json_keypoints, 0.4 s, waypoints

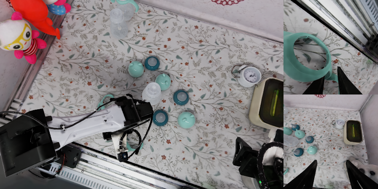R 236 -302 231, 69 6 -72, 9 -100 0, 71. L 136 110 34, -31 17 -93, -49 82 31, 31. Camera 156 7 762, 22 6 -97, 31 -95 1
{"right": {"points": [153.9, -310.1, 317.6, 231.9, -256.8, 230.7, 240.6, -347.9, 230.8]}, "left": {"points": [174.1, 89.5, 146.1, 123.9, 130.4, 41.9, 148.8, 88.8, 26.1]}}

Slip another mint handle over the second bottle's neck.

{"right": {"points": [153.8, -310.2, 317.6, 231.9, -256.5, 230.8, 240.6, -348.1, 230.8]}, "left": {"points": [173.5, 90.3, 140.0, 129.1, 120.8, 32.3, 138.7, 104.6, 25.6]}}
